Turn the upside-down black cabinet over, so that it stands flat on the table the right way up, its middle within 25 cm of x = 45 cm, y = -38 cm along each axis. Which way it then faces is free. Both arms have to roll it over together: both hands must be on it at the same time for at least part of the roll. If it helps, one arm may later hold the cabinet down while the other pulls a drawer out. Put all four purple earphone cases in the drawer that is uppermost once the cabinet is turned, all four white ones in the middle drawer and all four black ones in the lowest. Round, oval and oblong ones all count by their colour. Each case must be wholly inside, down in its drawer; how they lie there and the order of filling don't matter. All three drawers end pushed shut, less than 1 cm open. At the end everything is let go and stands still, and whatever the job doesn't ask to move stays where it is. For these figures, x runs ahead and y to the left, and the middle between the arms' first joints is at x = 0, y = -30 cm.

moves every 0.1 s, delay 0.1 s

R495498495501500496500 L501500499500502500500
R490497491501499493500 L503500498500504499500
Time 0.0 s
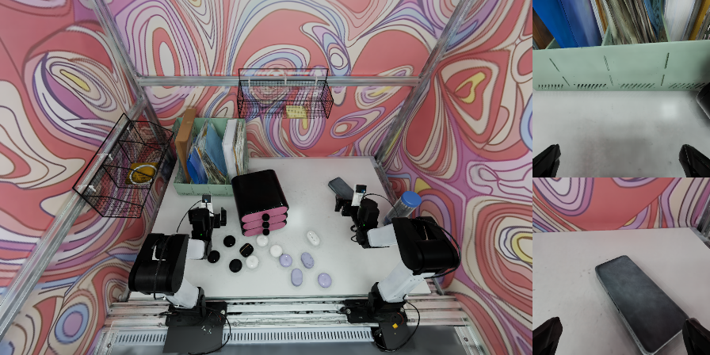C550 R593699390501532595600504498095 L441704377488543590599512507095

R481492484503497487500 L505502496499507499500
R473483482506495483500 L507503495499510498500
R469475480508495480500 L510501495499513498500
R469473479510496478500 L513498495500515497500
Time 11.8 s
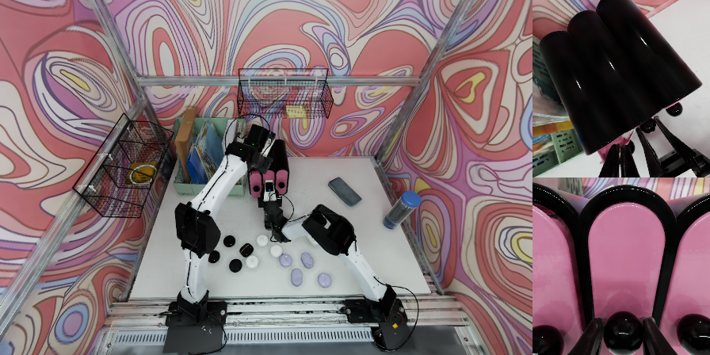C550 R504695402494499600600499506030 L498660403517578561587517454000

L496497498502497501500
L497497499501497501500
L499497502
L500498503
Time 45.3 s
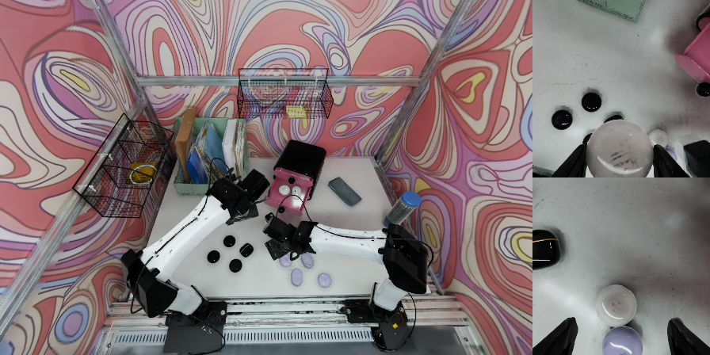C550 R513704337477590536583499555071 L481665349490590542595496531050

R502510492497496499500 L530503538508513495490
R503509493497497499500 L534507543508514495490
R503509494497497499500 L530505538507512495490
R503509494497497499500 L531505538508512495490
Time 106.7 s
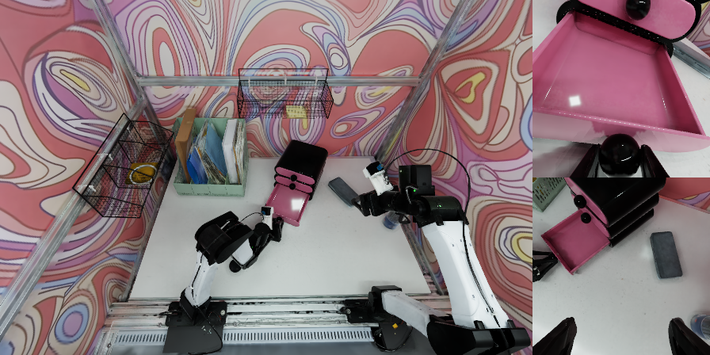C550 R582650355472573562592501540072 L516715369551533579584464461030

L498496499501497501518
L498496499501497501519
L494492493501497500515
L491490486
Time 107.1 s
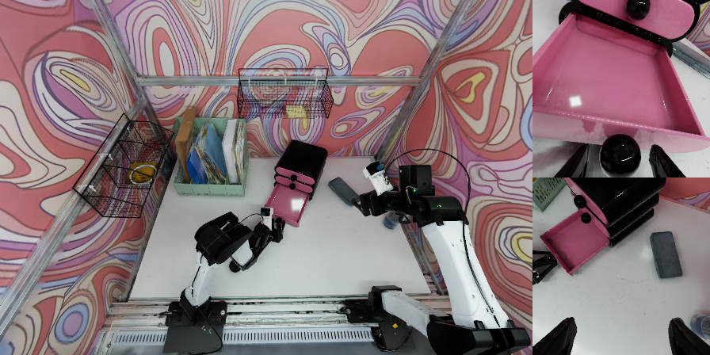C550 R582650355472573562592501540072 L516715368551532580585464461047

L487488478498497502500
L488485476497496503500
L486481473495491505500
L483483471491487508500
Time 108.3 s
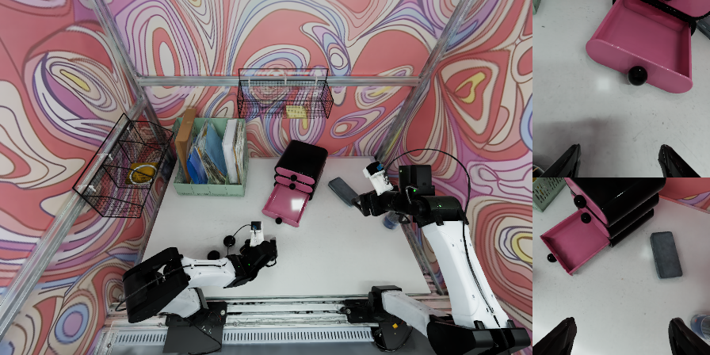C550 R582650355472573562592501540072 L502705343525556579596473489064

L462502473491486513505
L460498471491486513500
L456498470491485514500
L457497469492486514500
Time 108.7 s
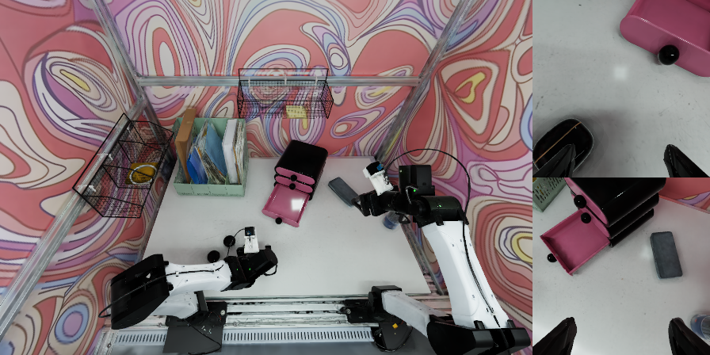C550 R582650355472573562592501540072 L494707335512566574598481501071

L456497470493487513500
L457497473494489512500
L461495477496490511500
L467493481498492509500
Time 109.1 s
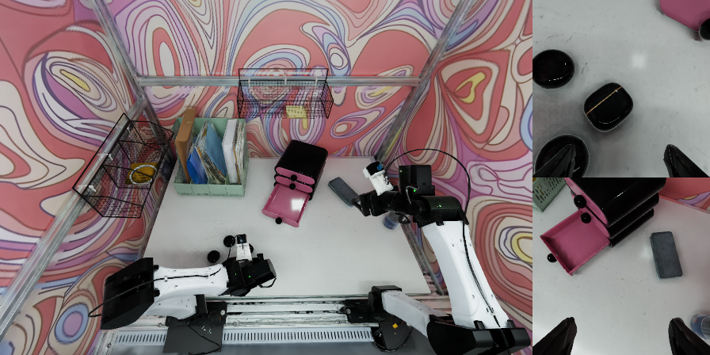C550 R582650355472573562592501540072 L485708325499574568599490512071

L472492486499493508500
L476491490500495507500
L479491492501497506500
L482491492502498505500
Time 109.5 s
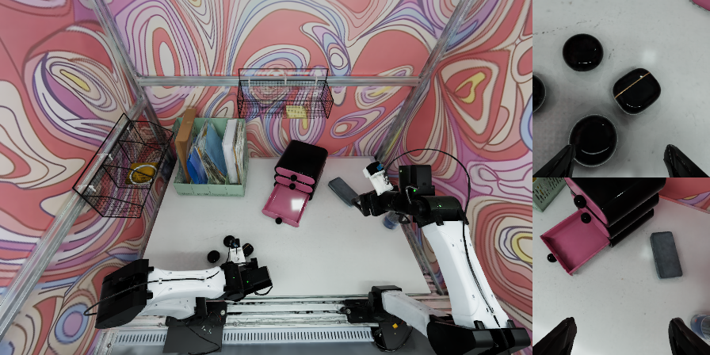C550 R582650355472573562592501540072 L479709321493576565598494517071

L483492493502499505500
L482493493502499506500
L481495494502499506500
L481495494502500507500
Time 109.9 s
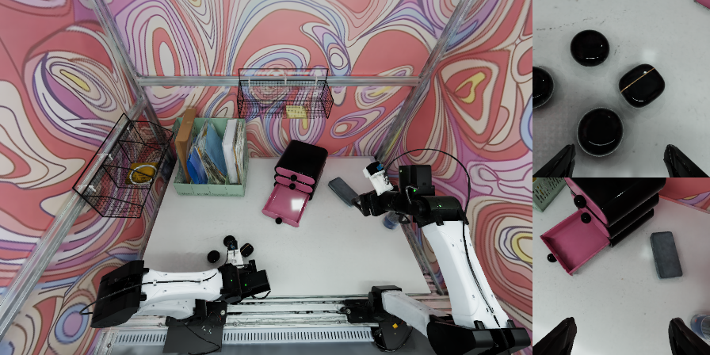C550 R582650355472573562592501540072 L478708319493576564598493518071

L482496496502500507500
L483495498502500507500
L484496499502500507500
L486495500503500506500
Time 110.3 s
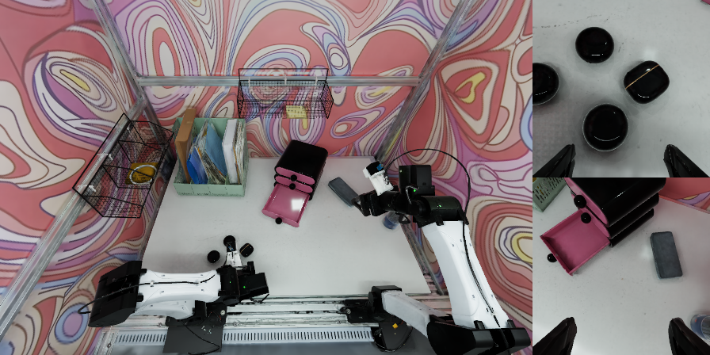C550 R582650355472573562592501540072 L477708318493576564598494518071

L486496500503500506500
L486495500503500506500
L487495500503500506500
L490496501502500506500
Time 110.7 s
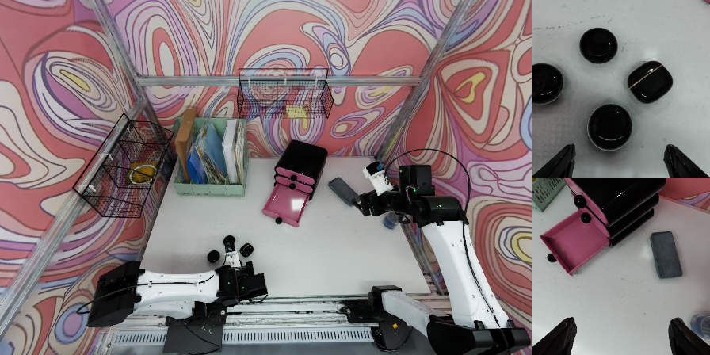C550 R582650355472573562592501540072 L475708317492576565598495518071

L493498501501500504500
L497499501
hold
hold
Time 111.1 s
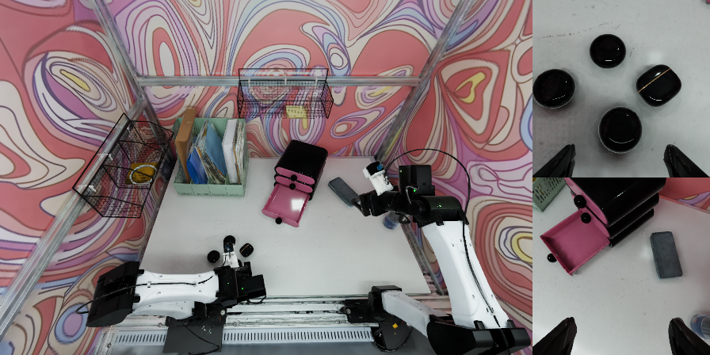C550 R582650355472573562592501540072 L473707317489575566598498518071

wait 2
L499512504500500501500
L496525508499500501500
L496532510
L501530511
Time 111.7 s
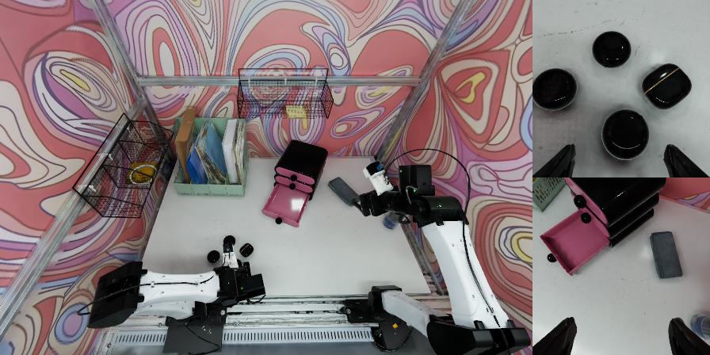C550 R582650355472573562592501540072 L471711318486574565598501519071

L510521509499503496500
L512516507499503495500
L511511504499503496464
L510509502499502496464
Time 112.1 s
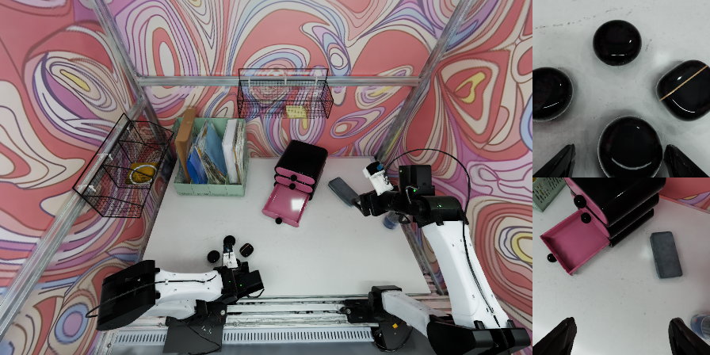C550 R582650355472573562592501540072 L470718321485574566598502519062

L507506501498502497481
L505506499497501497485
L508494495498501496485
L512482492498501495485
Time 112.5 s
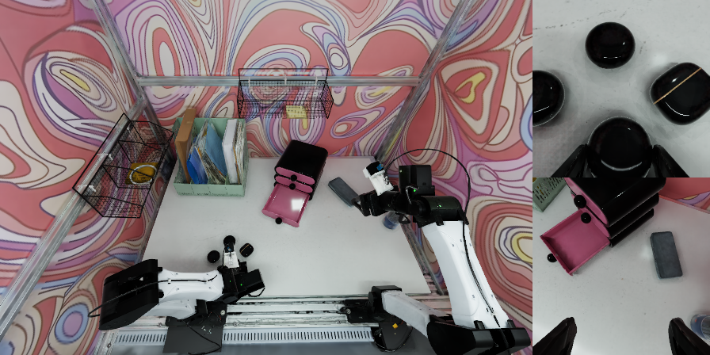C550 R582650355472573562592501540072 L471718322486573567598501519050

L512471489498500495490
L513463488499500495490
L512464496499498499490
L510467505500497504490
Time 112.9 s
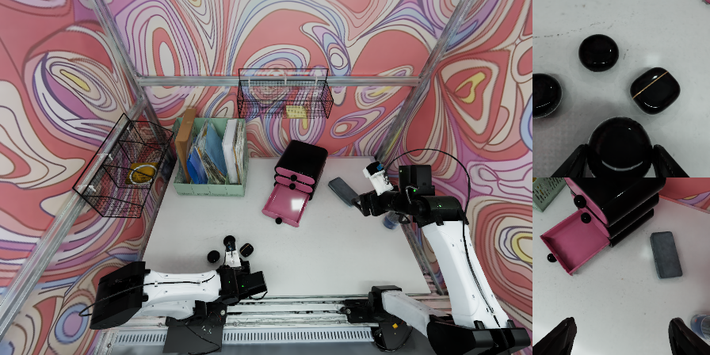C550 R582650355472573562592501540072 L475709320491573567599497516050

L516473517501497504490
L521477525502497503490
L525479531503498501490
L524482525503500500490
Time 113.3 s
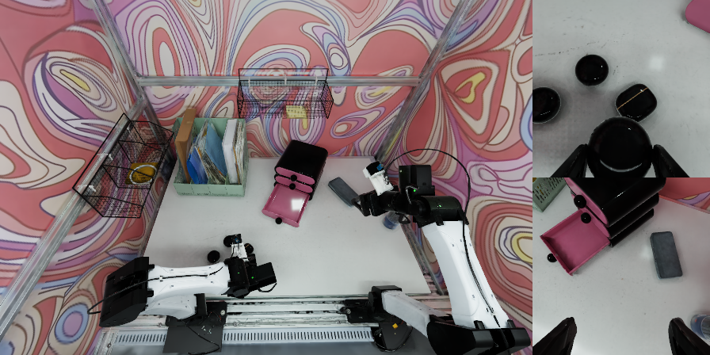C550 R582650355472573562592501540072 L480702324486573567598500520050

L527484529504502499490
L528485533504502499490
L531485539504502499490
L528486532504502498490
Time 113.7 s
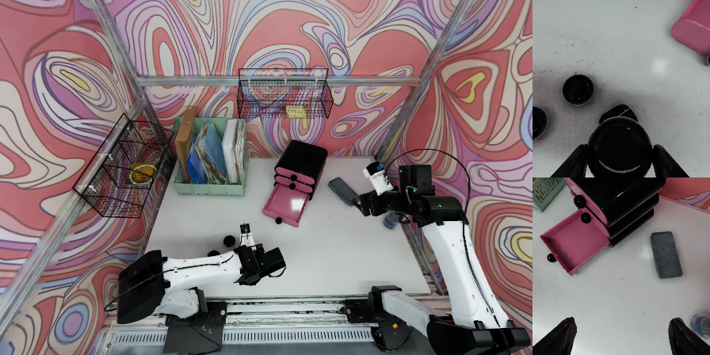C550 R582650355472573562592501540072 L486698332483572567598503521050

L529487533504503497490
L529489536503503498490
L531489542503503498490
L528490533503503497490
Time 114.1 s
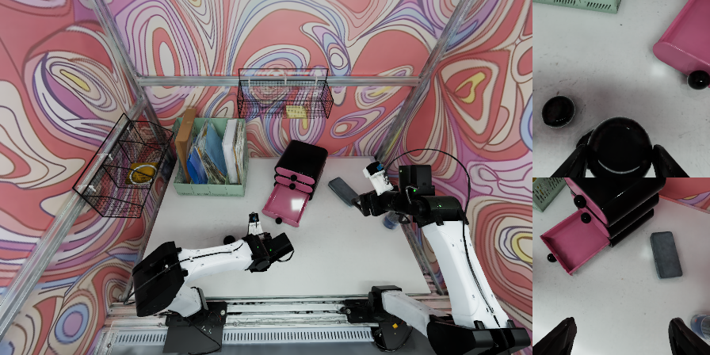C550 R582650355472573562592501540072 L492696342482571569598504521050

L528492533503504496490
L530493535502504496490
L533494543502504495490
L530495534501504494490
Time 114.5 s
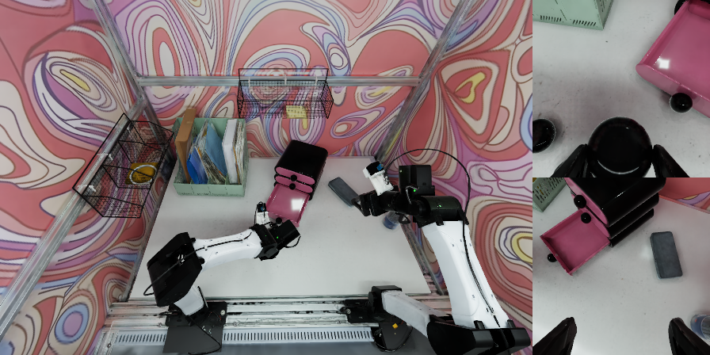C550 R582650355472573562592501540072 L498695352482569570598505520050

L529495534501505494490
L530496537501506494490
L533496545502506494490
L529497536502505494490
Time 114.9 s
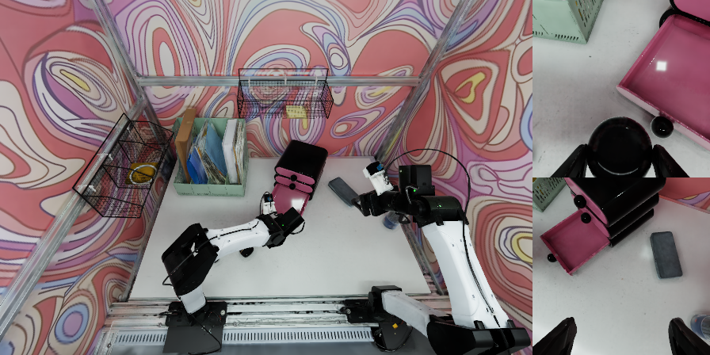C550 R582650355472573562592501540072 L504695362484569570598504519050

L529497536502506494490
L529498539503507494490
L531498547503507494490
L526498539503506494490
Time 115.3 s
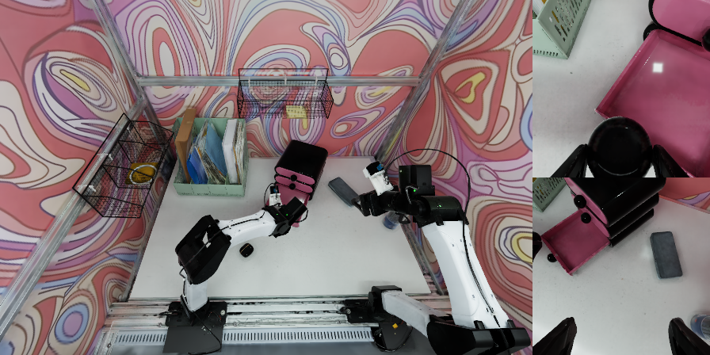C550 R582650355472573562592501540072 L509696372486569571599504516050

L527500538503506494490
L527502540503506494490
L529504547503505494490
L526512546503504494490
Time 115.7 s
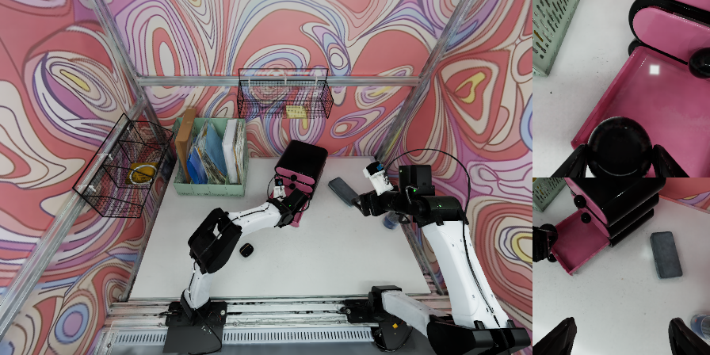C550 R582650355472573562592501540072 L514699382488568572599504514050

L524518541503504494490
L521521533503504494490
L520522529503504494490
L519516526503504493490
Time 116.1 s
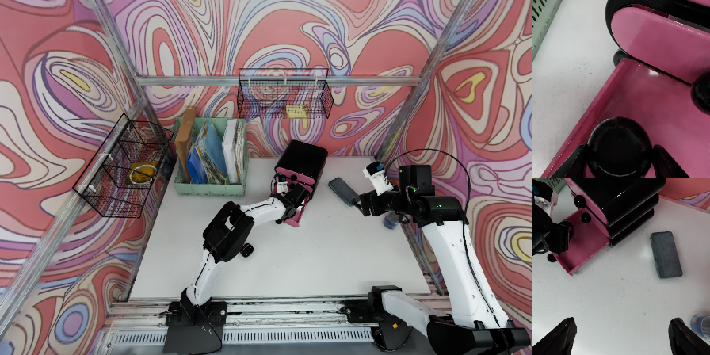C550 R582650355472573562592501540072 L517707392487568572599505513050

L518511525504504493490
L517505522504503492490
L516502520504503492490
L515498516504503493514
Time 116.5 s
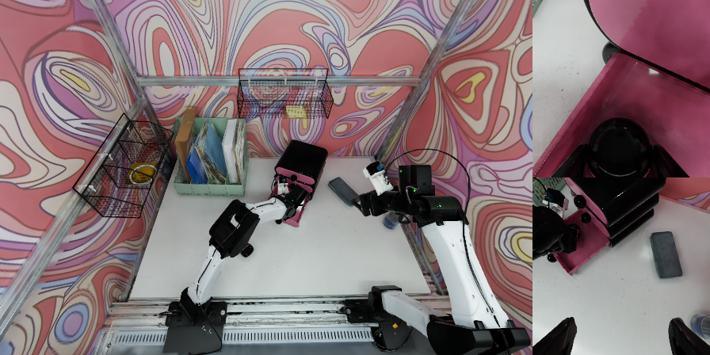C550 R582650355472573562592501540072 L518713396488569572599504512050

L514496514504503493513
L512490503502503494510
L509486494501503496500
L507476486501503496500
